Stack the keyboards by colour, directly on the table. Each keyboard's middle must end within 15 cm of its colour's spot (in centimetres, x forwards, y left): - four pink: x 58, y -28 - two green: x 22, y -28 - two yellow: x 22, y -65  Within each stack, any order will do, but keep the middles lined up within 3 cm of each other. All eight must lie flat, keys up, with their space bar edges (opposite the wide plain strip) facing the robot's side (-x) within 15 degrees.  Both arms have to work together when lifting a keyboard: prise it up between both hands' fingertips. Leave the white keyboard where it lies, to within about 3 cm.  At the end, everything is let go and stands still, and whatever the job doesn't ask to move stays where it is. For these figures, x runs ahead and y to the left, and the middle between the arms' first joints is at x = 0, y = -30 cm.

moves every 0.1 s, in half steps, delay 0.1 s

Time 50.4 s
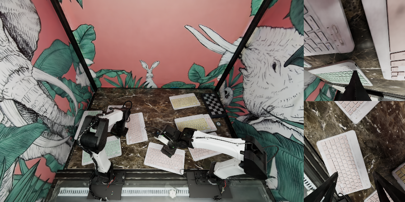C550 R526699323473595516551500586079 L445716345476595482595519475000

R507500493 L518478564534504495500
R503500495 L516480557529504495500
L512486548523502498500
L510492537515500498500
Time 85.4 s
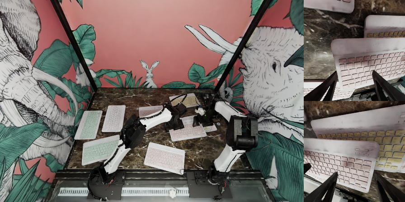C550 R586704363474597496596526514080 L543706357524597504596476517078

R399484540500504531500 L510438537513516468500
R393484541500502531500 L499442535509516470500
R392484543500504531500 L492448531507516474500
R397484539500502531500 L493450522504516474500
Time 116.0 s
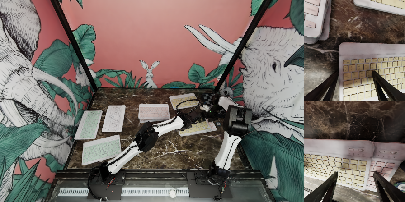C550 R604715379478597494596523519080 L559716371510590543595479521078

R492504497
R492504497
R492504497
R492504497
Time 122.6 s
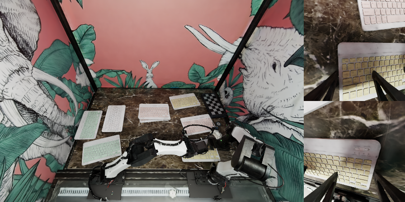C550 R605716327477597498597523500080 L561716328520590540598478501078

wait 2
L504498500
L504498500
R508494495498500499500 L493490500500500500500
R513486491497498501500 L479484499499500502500
R515476491 L478472500
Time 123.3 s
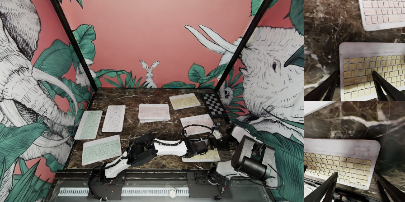C550 R605715327477597499597523500080 L560716327518590540598480501078

R513470491498498499500 L486458500
R509464515498496499500 L507446526501498491500
R510460540498492499500 L522438547502496485500
R514466564498490499500 L533436571505492482500
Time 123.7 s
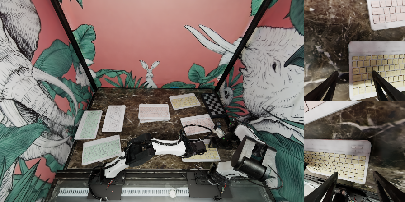C550 R608710329477597500597523500080 L555715327514591539599485502078

R509478572497490501500 L542438583505492477500
R505486570494492501500 L542450583506492480500
R501492546494496501500 L532472558504496486500
R505494551496496502500 L533490556502498489500
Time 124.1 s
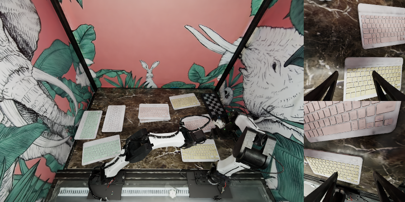C550 R611705342477597500597522506080 L558706339518589542597477507078

R505500555494496501500 L533504559501498491500
R508500574496494502500 L538504574502496489500
R504502553497494501500 L530504562502496489500
R505506551497494501500 L530502562502496489500
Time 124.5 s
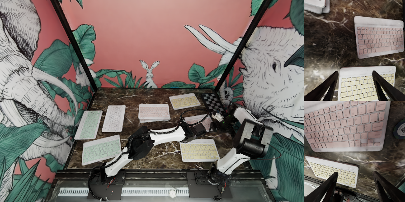C550 R613704354477597500597523509080 L561705348519588544596474510078

R506510554496494500500 L534502562503496488500
R509514575496492500500 L543504575502496485500
R503514554496494500500 L532506561503498488500
R503516544496494500500 L528510560502498489500
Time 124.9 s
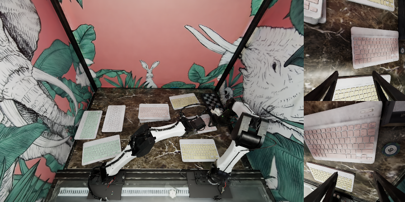C550 R615705365477597500597523512080 L563705357521586546594470514078

R501516539494494501500 L528512553502498489500
R504518545496494500500 L535510553503498488500
R502520542496494500500 L530512550502498489500
R499518523494496501500 L525510539501500491500
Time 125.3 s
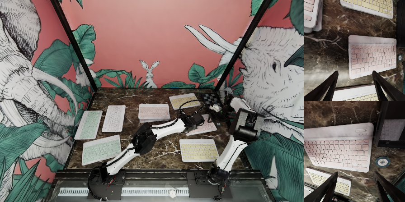C550 R616706373477597500596522514080 L565706364522586547593467517078

R498518518494496501500 L523510534501500491500
R499518513494496501500 L519512529503500492500
R499520513496496500500 L522512528503500492500
R497520512496496500500 L521514527503500492500
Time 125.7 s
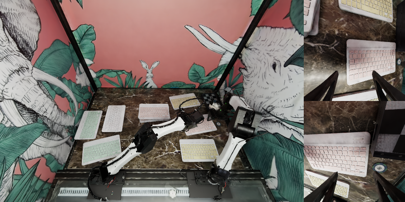C550 R617707378477597500596523515080 L566707368522585547592466518078

R497520512496494500500 L521512530503500492500
R499520513496494500500 L519512529503500492500
R497520512496494500500 L521510530504500490500
R497518505496496500500 L518510523503502492500
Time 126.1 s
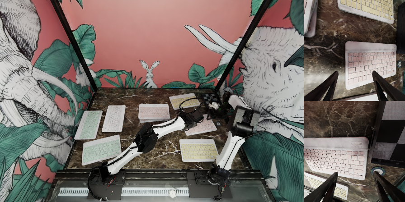C550 R618708380477597500596523516080 L567708370522585548592466519078

R496516500496496500500 L519508519503502492500
R495514497 L520504517503502492500
R495512497 L521504516503502492500
R495512497 L521504516503502492500
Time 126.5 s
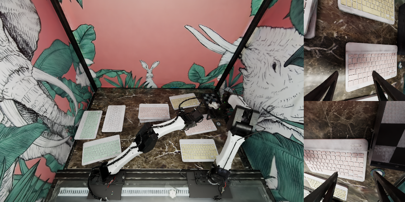C550 R618709381477597500596523516080 L567709371522585548592466519078

R495512497 L518506516503502492500
R495512497 L515506514502502494500
R499510497 L510502511502502494500
R502506497 L509496508
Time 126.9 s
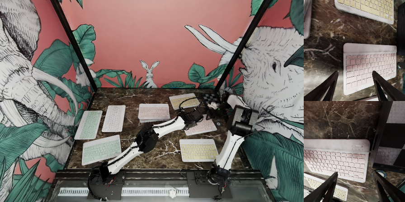C550 R617710381477597499596523517080 L568710372523585548592464518078

R504502498 L508492503
R504500498 L504496498
R504500498
hold
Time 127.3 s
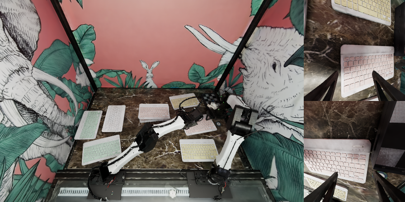C550 R617710381477597498596523517080 L569710373526584548591462518078

L498500496
L498500496
L498500496
L498496496
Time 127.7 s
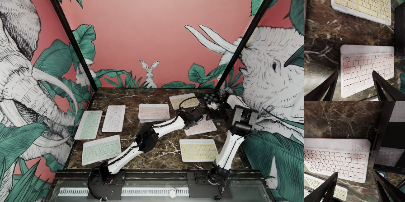C550 R617710381477597498596523517080 L569710373526584548591462518078

L498498496
L499496497
L501490498
L503488499
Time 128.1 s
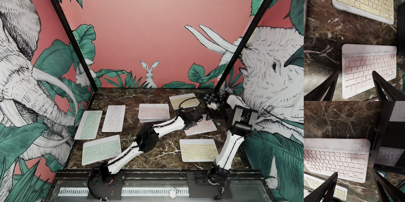C550 R617710381477597498596523517080 L569711373525584548591463518078

L502488501
R498512503 L506496502502498497500
R497522508503498499500 L510502504503498495500
R497528508 L511508505504496493500
R497534505 L507514504503496495500
R496534502 L502518504
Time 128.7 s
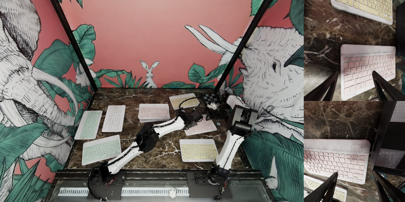C550 R617712381477597498596523517080 L569712373526584548591462518078

R496528502 L502512504501498498500
R496524502502500501500 L502506504
R494522501 L502506504
R490518501 L505506503
